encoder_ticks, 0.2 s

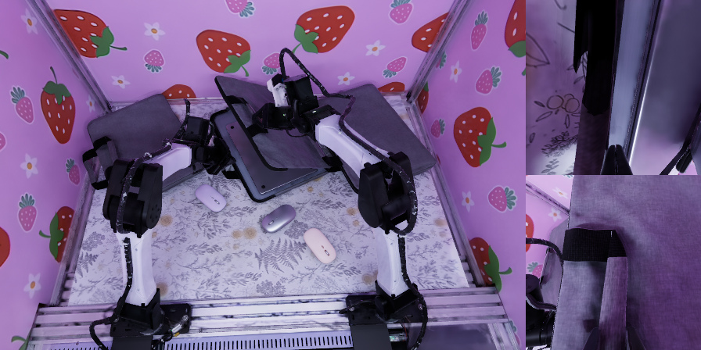R joints 24 124 105 -20 -26 28, 516 3 184, 46 69 -55, 33 -72 -62, 20. L joints -15 127 85 -18 29 -53, 474 96 27, 31 -58 -76, 39 -65 65, 0. Camera -89 5 910, 49 -1 -87, -4 -100 -2
2325,3455,3248,1825,1751,2372,20,1877,3487,3011,1848,2373,1448,0

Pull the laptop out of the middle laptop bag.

2324,3455,3248,1825,1751,2372,0,1858,3527,3036,1879,2361,1429,0
